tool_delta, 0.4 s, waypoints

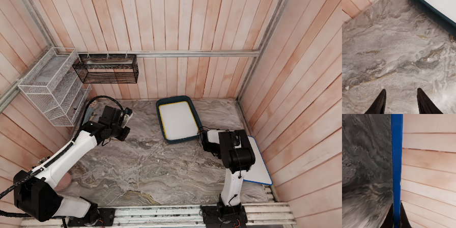R 353 822 402, 92 40 -1, 40 -92 3, 6. L -245 694 466, 10 82 56, 87 20 -45, 46. Camera 881, 0 77 64, 100 0 0

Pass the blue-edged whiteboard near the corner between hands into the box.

R500504499498501499494 L500500500500500500499
